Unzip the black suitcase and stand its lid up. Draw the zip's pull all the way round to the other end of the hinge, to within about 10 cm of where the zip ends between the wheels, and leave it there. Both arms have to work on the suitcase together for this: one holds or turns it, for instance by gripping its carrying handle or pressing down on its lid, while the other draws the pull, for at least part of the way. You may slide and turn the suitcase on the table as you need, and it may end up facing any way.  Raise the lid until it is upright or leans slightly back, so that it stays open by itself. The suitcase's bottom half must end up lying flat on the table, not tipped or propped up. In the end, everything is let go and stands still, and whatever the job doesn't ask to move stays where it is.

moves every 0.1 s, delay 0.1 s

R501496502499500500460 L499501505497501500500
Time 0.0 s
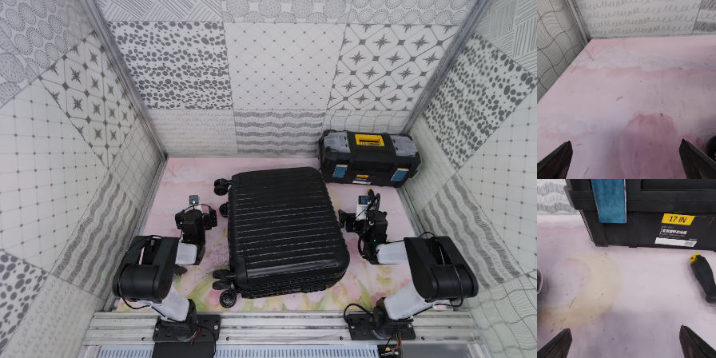C552 R589705374495542590600504504093 L432709374478541589598513518093

R503492504498500500460 L498502509494503500500
R506477507497500499460 L496501518485507500500
R508459511497499499468 L492500524477510500500
R509441506496499499477 L490492517467516497500
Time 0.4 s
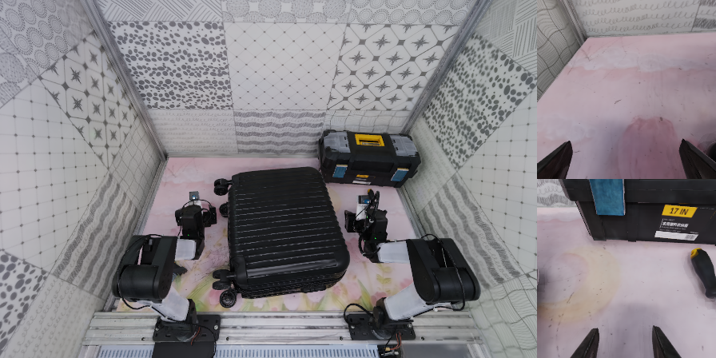C552 R590704374496546588600503503037 L431708378480546587598514515093

R508437496492498499492 L492488504459522494500
R504444480488498499500 L498476479455527490500
R501452470485497499500 L507464459455530487500
R498460460484497499500 L517455446462532488500
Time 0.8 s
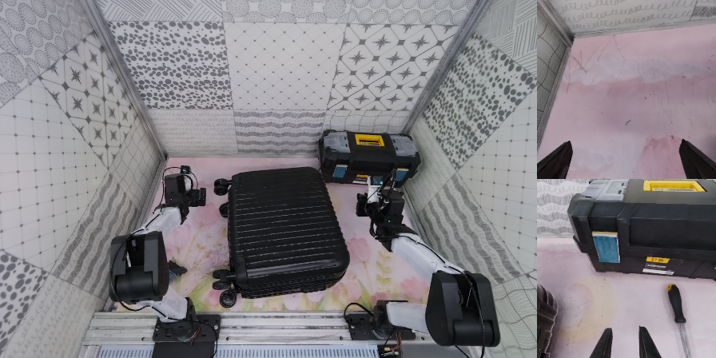C552 R593680376496545589600502503022 L424696387494567574599512497093

R497462455485498499500 L523444442469533490500
R487463453487496500500 L527437448479535497500
R477464452489494500500 L530436454487538502500
R465469452490491499500 L532450464490543507500
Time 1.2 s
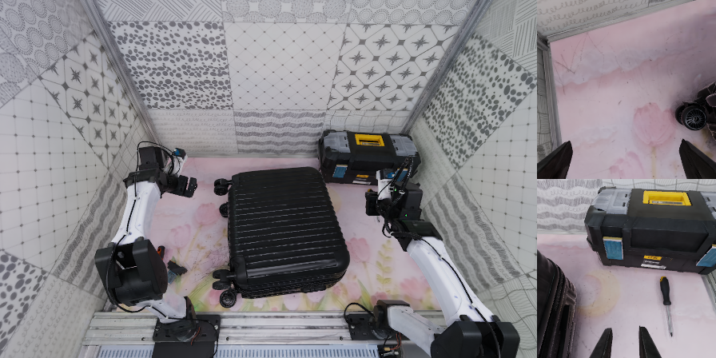C552 R591664365494553585600502505022 L426673380515580558594507467093

R458474452491489499500 L532462473491547510500
R457478453493489499500 L535490484490550510500
R459479454495489499500 L538510490488552510500
R461481457497489499500 L544526495489552509500
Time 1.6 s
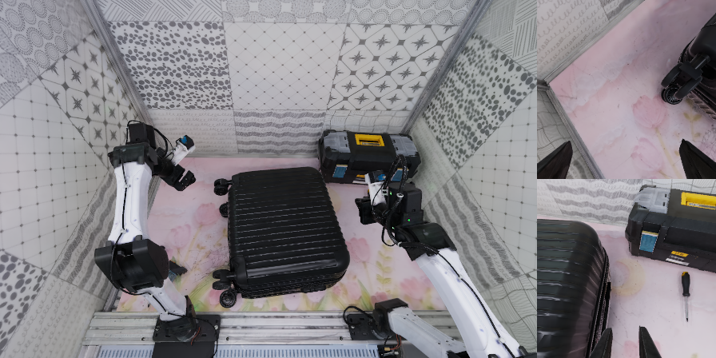C552 R575655353481558579597502522022 L432658379526584548572517432093

R462481460499490500500 L545532499491551508500
R470483467500492500500 L542531499493545506500
R476485474501494501500 L538526499496539504500
R487487484 L529518496497529501500
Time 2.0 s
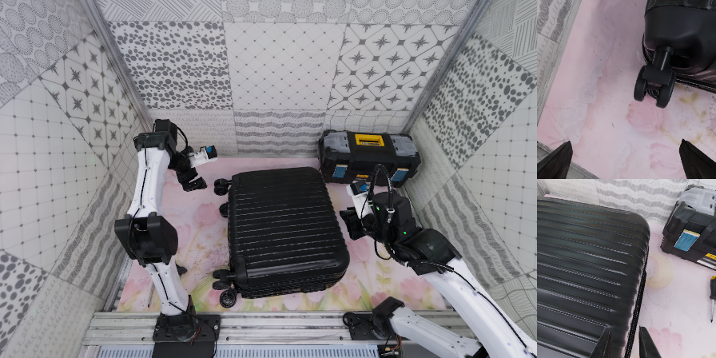C552 R559651340468560573592502539022 L443669384534590527531516406093

R493487490503500501500 L522511493498521500500
R500487495503502502500 L514503491498513498500
R503487498503503502500 L510499491498508498500
R504487499503503502500 L508498491497505497500
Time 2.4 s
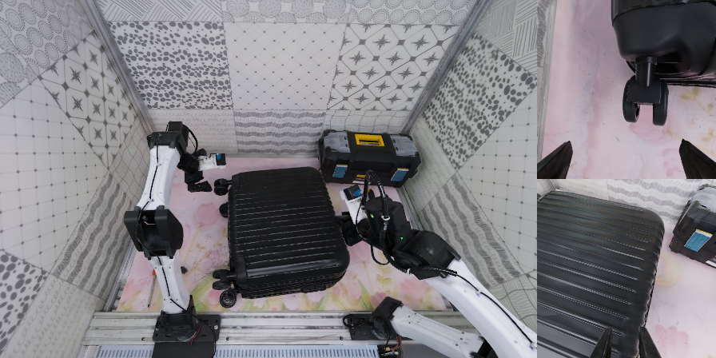C552 R556651337466561571591501542022 L448673385536591521512518402093

R503487499504503502500 L508498491496503497500
R503487500504502502500 L508498490496503497500
R503487500503502502500 L508499490495502496500
R502488500503502502500 L507500491496502497500
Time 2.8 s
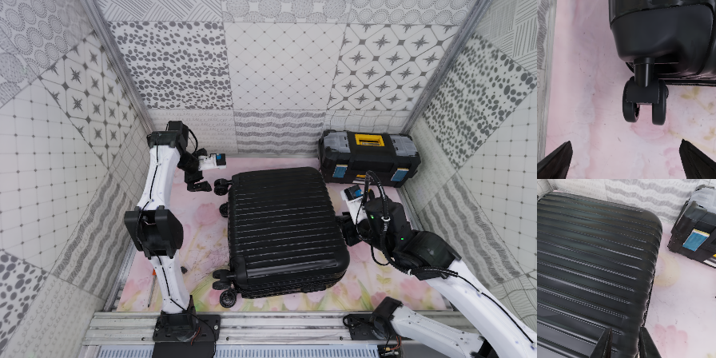C552 R556651337466560572591501541022 L448673385536591520510518402093

R502492500 L505500494497501497500
R501498500 L503500496
L501500498
hold
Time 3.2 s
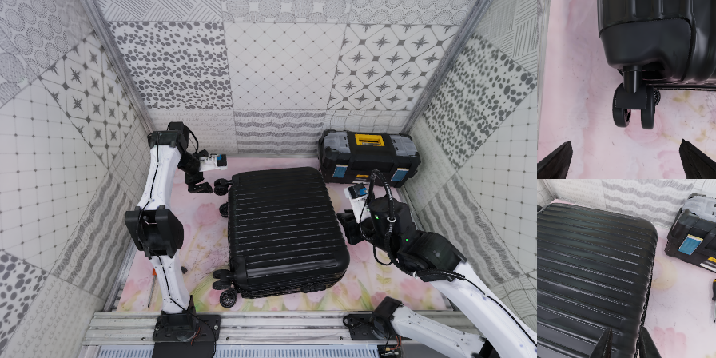C552 R557648337467558574592501540022 L450673383539591517510514401093

hold
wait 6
L506510501497500500495
L513520502495500500495
L512520501495500500500
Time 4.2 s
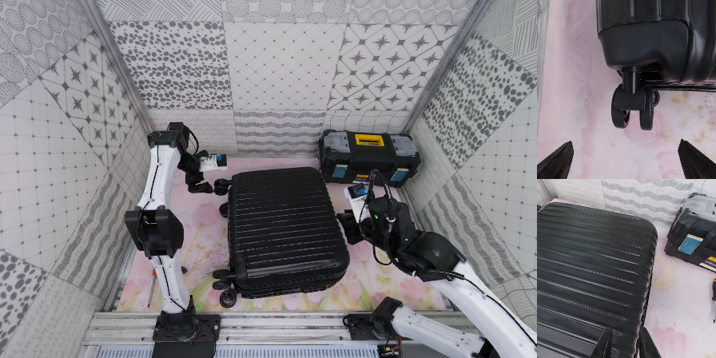C552 R557648337467558574592501540022 L451673382539590516509514401089

L513524502494500500500
L510521503495499500500
L509520503496498500500
L509518502496498500500
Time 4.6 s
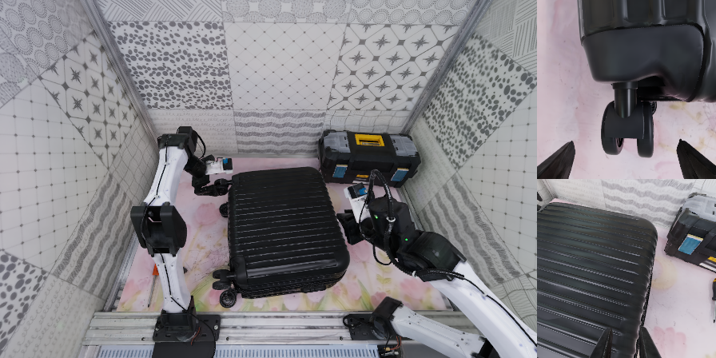C552 R557648337467558574592501540022 L455679383540591511507508401088

L507515503498498500492
L506513504499498501492
L505512503499498501495
L505511503
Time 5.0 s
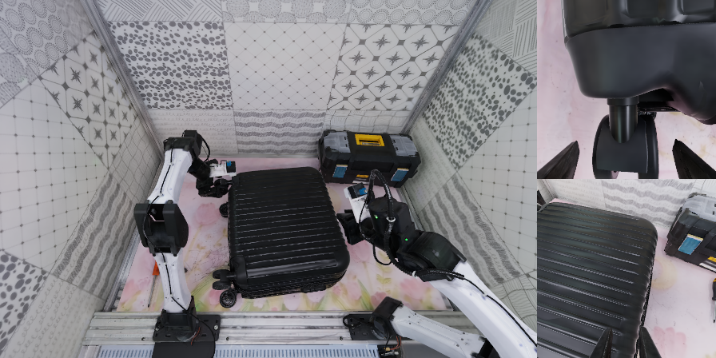C552 R557648337467558574592501540022 L457684383540591509508506400080

L503509502
L502509502500498501494
L502509502500498501494
L502506501500499501460
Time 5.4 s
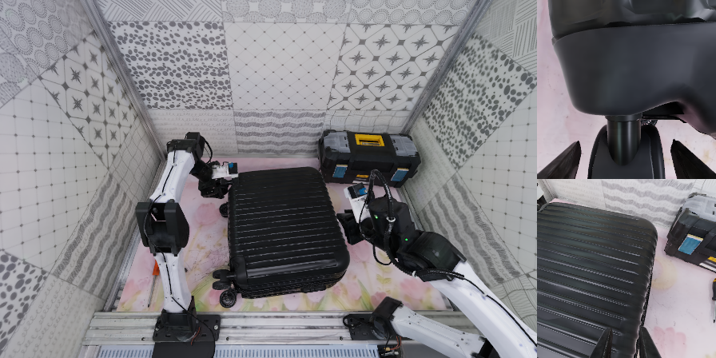C552 R557648337467558574592501540022 L458686383541591508508506400076

L501502501500499501460
L500500501500499501460
L500500500500499501460
L500500500500499501460
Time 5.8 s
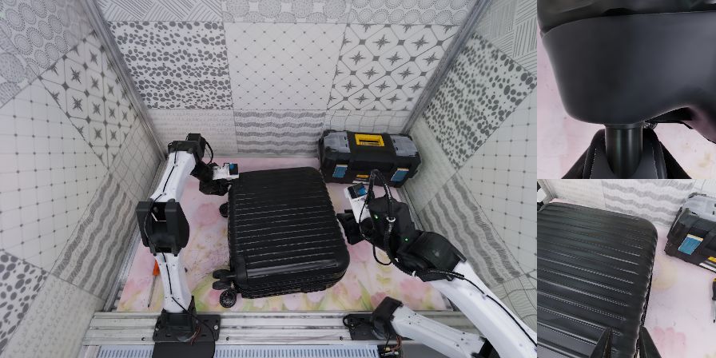C552 R557648337467558574592501540022 L458687383541591508508505400045

L500500500500499501460
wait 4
R498501497499500501500 L500500500500497501490
R495502495498500501500 L500501500500495501490
R490504487496500502500 L498501499500490500490
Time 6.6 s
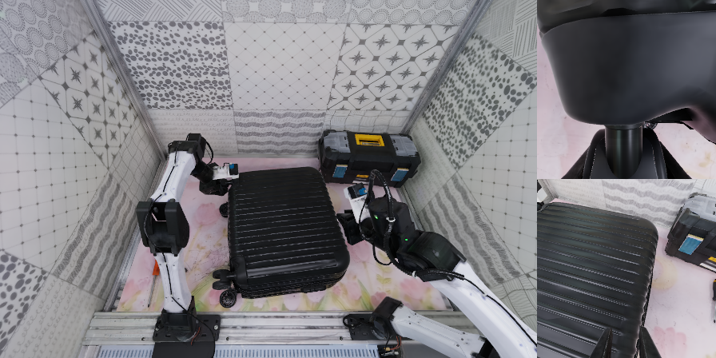C552 R556648336466558574591502541022 L458687384540591509509506401045

R488506482494501502500 L496502497499485500490
R487507476493503502500 L493502495498481499490
R489506474492505502500 L491503492495476498490
R491503473493507502500 L487503488493473497490
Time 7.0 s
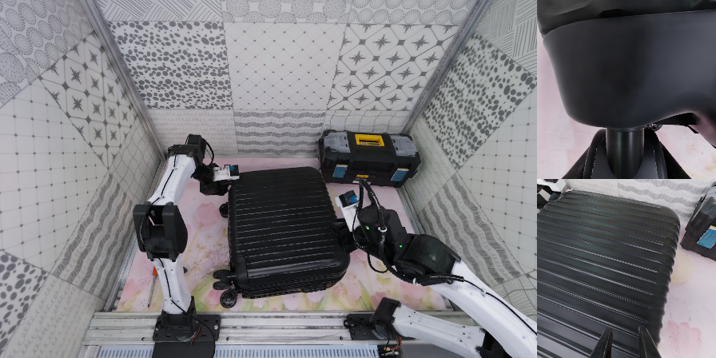C552 R548651328461563567589506546022 L458687383538591517512513402045

R494502473494508502500 L485503487491472497490
R497500472496509502500 L482503486491474497490
R500500472497509502500 L478502486492475497490
R503497473499509502500 L474502485493476497490
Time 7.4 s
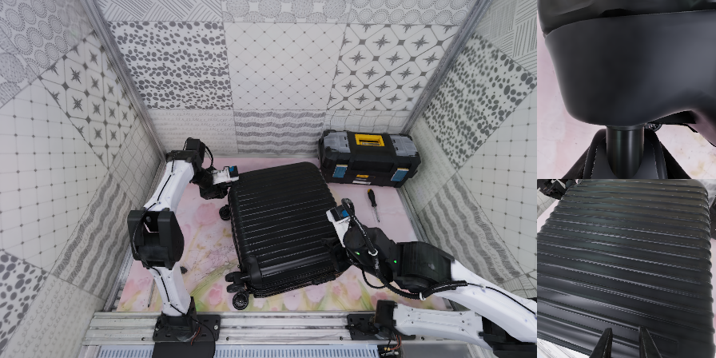C552 R543652318459566563588510547022 L458687380537591519523511403045

R504495474501509503500 L470502483493476498490
R505491475503508504500 L467502481492475499490
R506489476505508506500 L465502480493475499490
R508487482506508507500 L464502477492474500490
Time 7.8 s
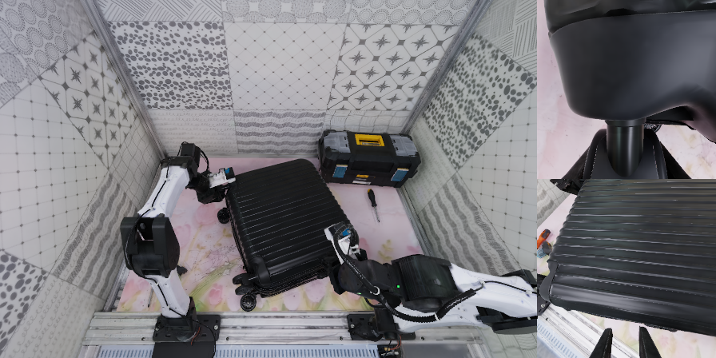C552 R540651306455566561586514549022 L455687376539590522533509406045

R509487487506508507500 L463502475492474500490
R510488496506508506500 L464502474491475501490
R510489501506507505500 L466502474492476501490
R510492506505507503500 L468501474492476501490
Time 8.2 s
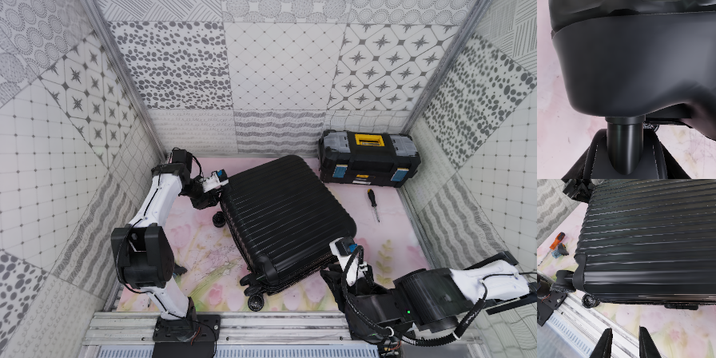C552 R539649298451561562585518550022 L450687371538589525545506411045

R508493508505506502500 L469501473493477501490
R507493509504505501500 L470501472493477502490
R506494508504504500500 L472501474493477502490
R506494507504504500500 L473501476494476502490
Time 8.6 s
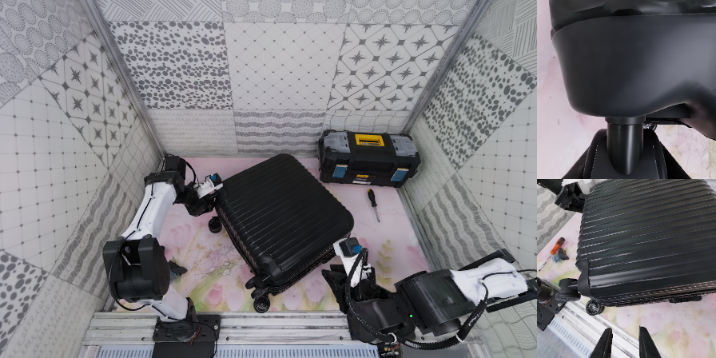C552 R540648298451560564586519548022 L447687364536589527554504416045

R506495507504503500500 L474501477494476501490
R505496506504503500500 L475501477494475501490
R503498504503502499500 L475500478494474501490
R502498502 L477500479495473501490
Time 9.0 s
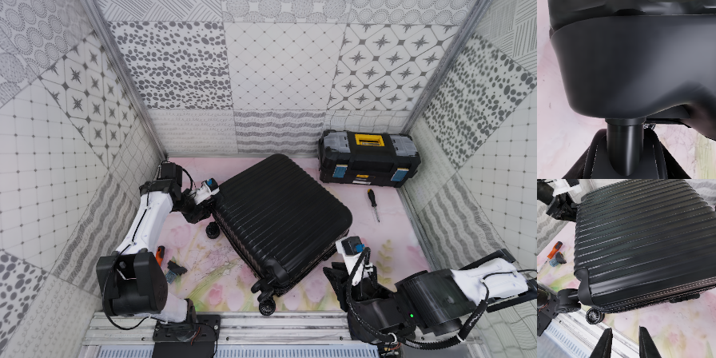C552 R541647299453558567587518546022 L446687358534590529561502421045

L477500479495473501490
L478500479495472501490
L479500481495472501490
L480500481496472501490
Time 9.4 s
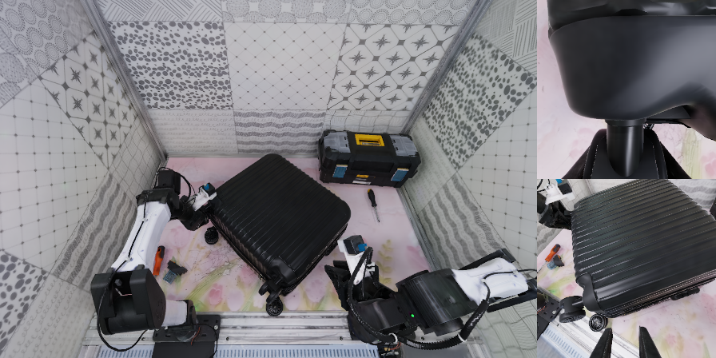C552 R542646300454557568588518545022 L445687351531590531569501428045

L481500482496472501490
L482500482496471501490
L484500482496472501490
L485500482496472501490
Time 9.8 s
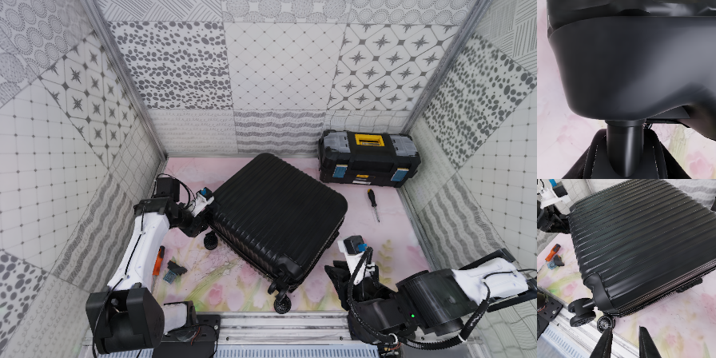C552 R542646299454557568587518545022 L445687345529590533577499436045

L486500482496472501490
L487500483496473501490
L488500484497474501490
L489500486497476501490
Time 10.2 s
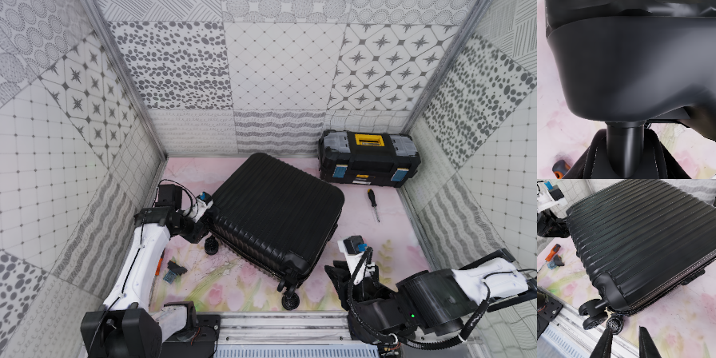C552 R542646299454557568587518545022 L446687340525590534583498445045

L489500487497478501490
L487500491497480501490
L488500492497481501490
L489500492498482501490
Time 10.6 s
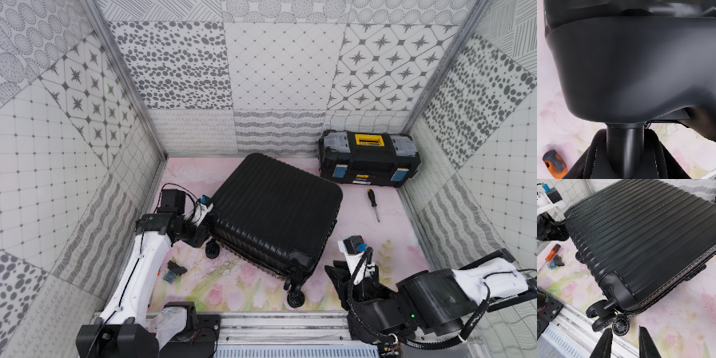C552 R542646299454557568587518545022 L447687337523591535586497450045

L488500493498482501490
L489500493498483500490
L489500493498484500490
L489500494498485500490
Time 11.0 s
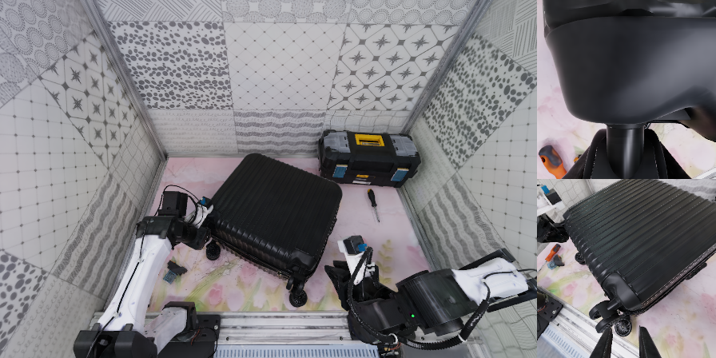C552 R542646299454557568587518545022 L448687335522591536588497452045

L490500494498486501490
L489500495498487501490
L489500495498488501490
L489500496498488500490
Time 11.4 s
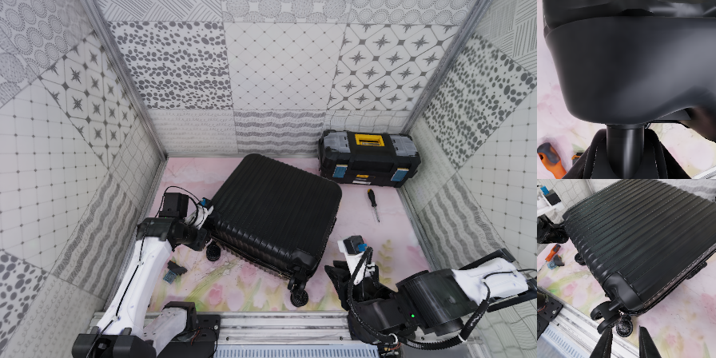C552 R542646299454557568587518545022 L448687334521591536588497453045

L489500496498488500490
L489499496498488500490
L489500496498488500490
L489499497499489500490
L489499499499489501490
L490499500499491501490
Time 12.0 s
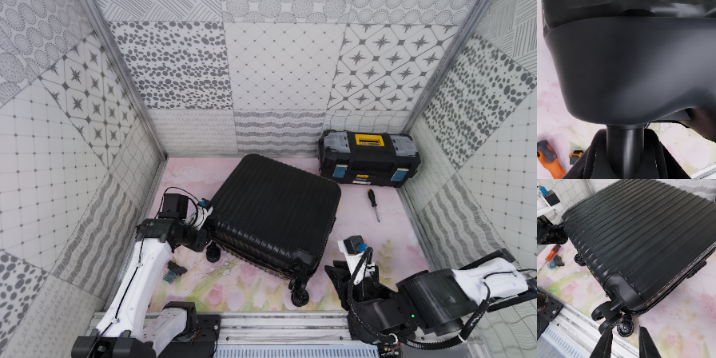C552 R542646299454557568587518545022 L448687333522591535589496455045

L490499502500492502490
L490500503500493502490
L491499504501495503490
L492499505501496503490
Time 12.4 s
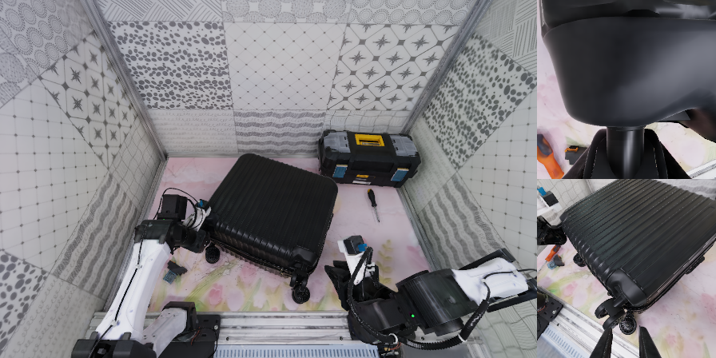C552 R542646299454557568587518545022 L448687332522591534591494459045

L493499505501497503490
L494499506502498503490
L495499506502499503490
L496499506502499503490
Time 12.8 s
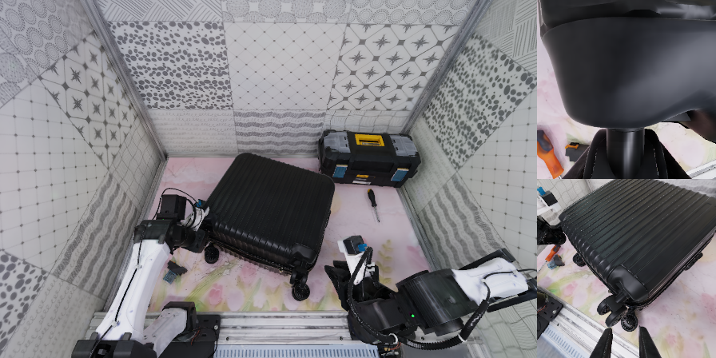C552 R542646299454557568587518545022 L447687332521592534592494461045

L496499505502499503490
L496499505502499503490
L497499505
L499499505
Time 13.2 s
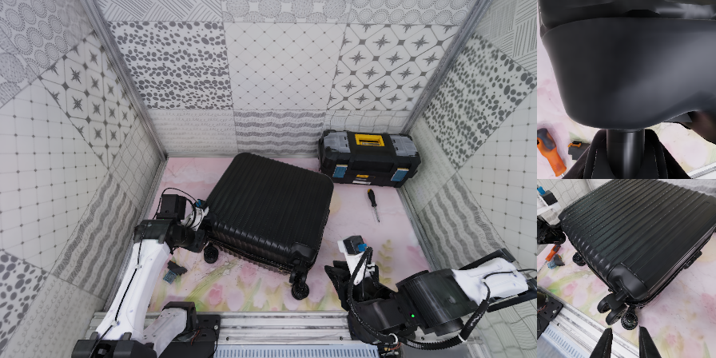C552 R542646299453557568587518545022 L446687332519592535592496462045

L500499504
L502499504
L502499503
L503499503
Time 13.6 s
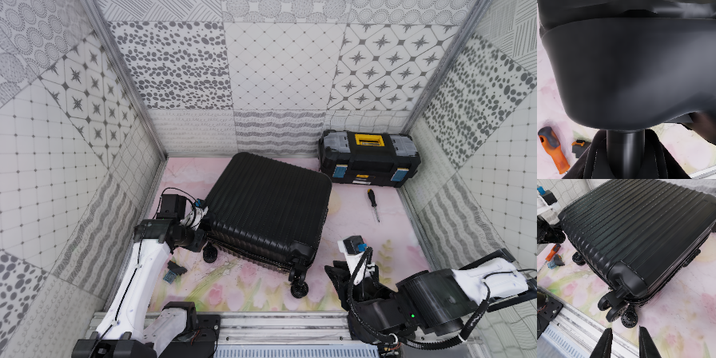C552 R542646299453557568587518545022 L445687332517592535593497463045

L503500503
L503500503
L503499503
L503500503
L503500503
R501506499499500501500 L502500503501502499490
R501511497499501502500 L501500503501503499490
R498526493500502503500 L501501503501504499490
R497538491501503504500 L500501503500504500490
R498534494502505504500 L500501503500504500490
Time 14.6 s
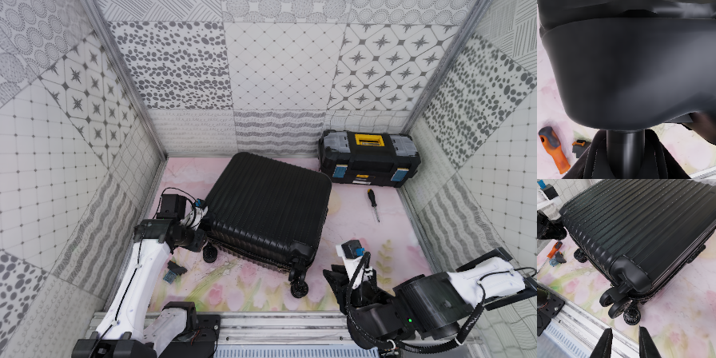C552 R541651297452558566587518546022 L445687332516592535593498463045

R496531497503505507500 L500501502500505500490
R494531499505506509500 L500501501500505500490
R494534500506505508500 L500501501500506500490
R495536502507504508500 L501502501500506499490
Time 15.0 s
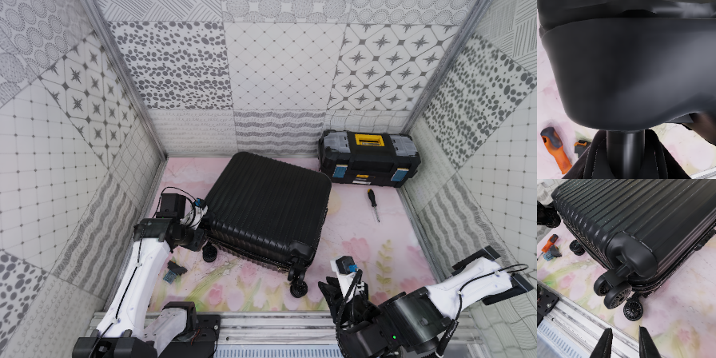C552 R540664294452556568587519545022 L445687333516592535593498463045

R495535505507504509500 L501502500500506499490
R497534506507504508500 L503502499500505499490
R494531506507503511500 L504502498499505499490
R491527505507503513500 L505502497499505498490
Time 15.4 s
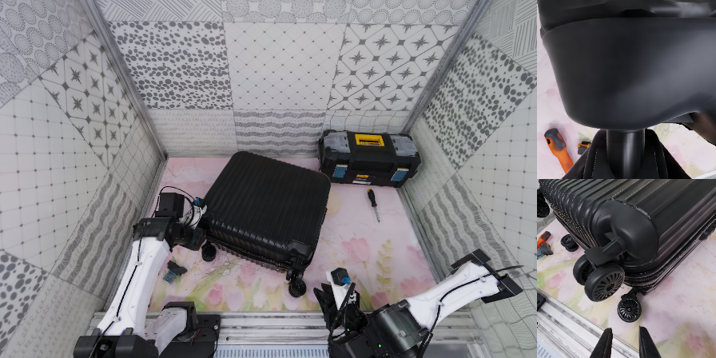C552 R540677294452551571587520545022 L444687334515592536593499462045

R490524505507502513500 L505502497499505498490
R490517505506502512500 L504502497499505499490
R492508504505501509500 L505502497499505498490
R494507505506501508500 L505502497499505498490
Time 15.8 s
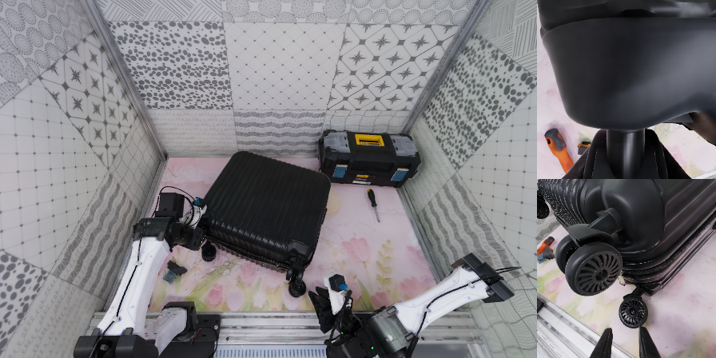C552 R538686294448544573585527545022 L444687334515592536593499462045

R497507506506502507500 L505502497499505498490
R499510508506502506500 L505502497499505498490
R500508508506502505500 L505502497499505498490
R500507508506502505500 L505502497499505498490
